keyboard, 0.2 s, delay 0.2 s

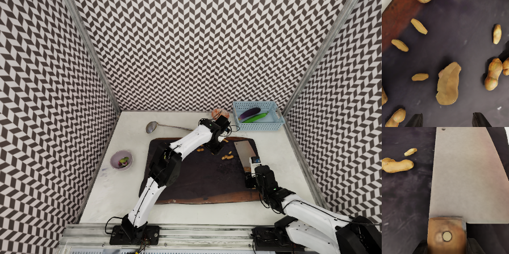R 299 808 366, -8 65 75, 99 -2 13, 36. L 128 779 484, 18 97 18, 69 0 -72, 47. Camera 865, 1 77 63, 100 -1 0

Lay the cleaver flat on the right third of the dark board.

R> a1 f4 x36 L> x1
